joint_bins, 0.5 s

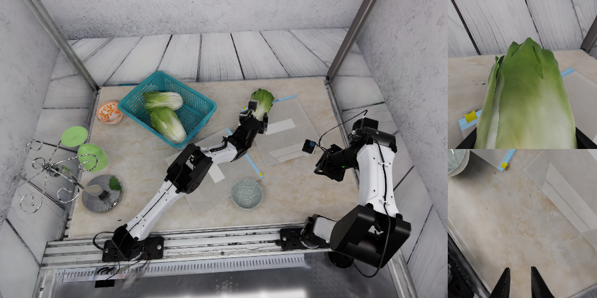R joints -24 72 61 -79 -20 -85, 201 -336 164, 16 29 -94, 87 -49 0, 23. L joints -49 160 118 28 -25 -16, 522 -181 49, 90 -38 -22, -36 -92 16, 70. Camera -96 2 912, 46 -3 -89, -6 -100 0

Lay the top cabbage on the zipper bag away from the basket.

128 128 128 128 128 128 63 128 133 129 134 127 128 133
